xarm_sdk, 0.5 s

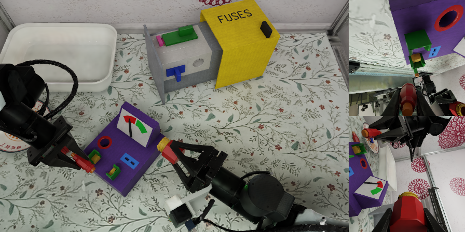R 211 -1 200, 57 82 3, 14 -13 98, 38. L 220 211 145, -26 -56 -79, 72 -65 23, 21. Camera 15 5 708, 49 -1 -87, -1 -100 0
right.set_servo_cartesian([211.3, -1.5, 199.7, 88.5, -11.0, 145.3])
right.set_gripper_position(343)
left.set_servo_cartesian([219.6, 211.2, 145.0, 163.9, 35.1, 38.4])
left.set_gripper_position(191)

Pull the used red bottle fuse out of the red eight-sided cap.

right.set_gripper_position(0)
left.set_servo_cartesian([208.8, 269.9, 73.5, 177.6, 25.3, 43.6])
left.set_gripper_position(0)
